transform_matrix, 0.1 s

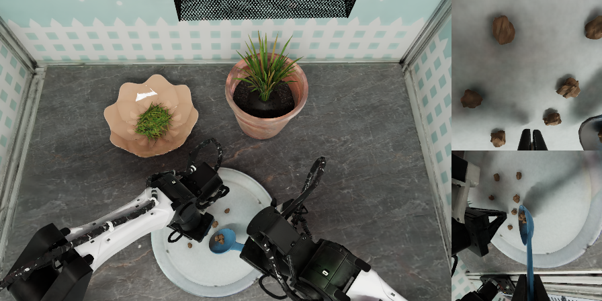R 168 -77 158, 23 43 -87, -45 -75 -49, 4. L 236 48 34, -8 -11 -99, -49 -86 13, 0. Camera 58 -34 916, 40 1 -91, 0 -100 -1
right matrix: 0.863 -0.451 0.227 0.168 -0.504 -0.749 0.430 -0.077 -0.024 -0.486 -0.874 0.158; gripper: 0.004
left matrix: 0.869 -0.489 -0.076 0.236 -0.495 -0.863 -0.106 0.048 -0.014 0.130 -0.991 0.034; gripper: 0.000

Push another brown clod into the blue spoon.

right matrix: 0.872 -0.429 0.234 0.170 -0.488 -0.748 0.450 -0.074 -0.018 -0.507 -0.862 0.151; gripper: 0.000
left matrix: 0.865 -0.498 -0.067 0.240 -0.502 -0.857 -0.115 0.048 0.000 0.133 -0.991 0.027
